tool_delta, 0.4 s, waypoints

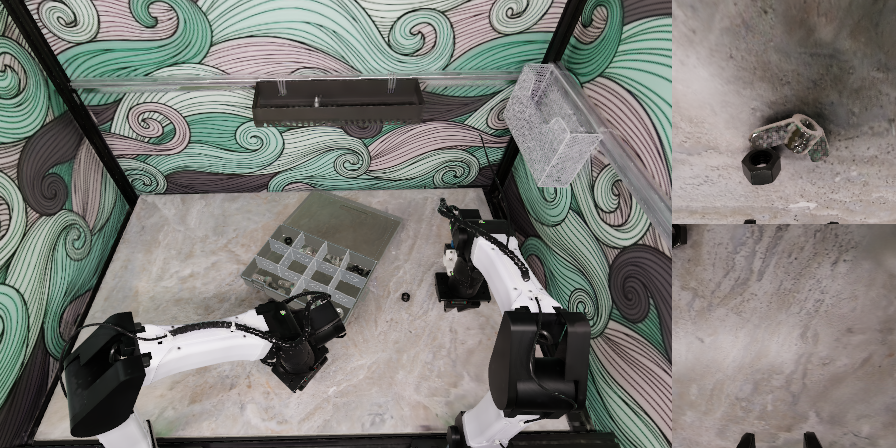R 243 765 408, -1 100 -1, 100 1 -2, 25. L -70 824 289, 12 99 6, 66 -13 74, 36. Camera 881, -1 76 65, 100 2 0

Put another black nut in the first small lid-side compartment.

R500500500500500500499 L507483541515506496501
